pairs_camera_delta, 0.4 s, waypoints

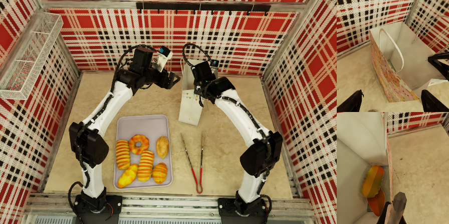R 174 -108 907, 20 -18 96, 96 26 -15, 2. L 12 -155 873, 69 -14 71, 68 47 -56, 77. Camera 970, 1 -53 -85

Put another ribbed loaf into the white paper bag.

R: position x=+0 y=+0 z=+0 grip=-2 | L: position x=-57 y=+166 z=+14 rotation rx=-20.9 ry=-18.7 rz=+0.4 grip=+1
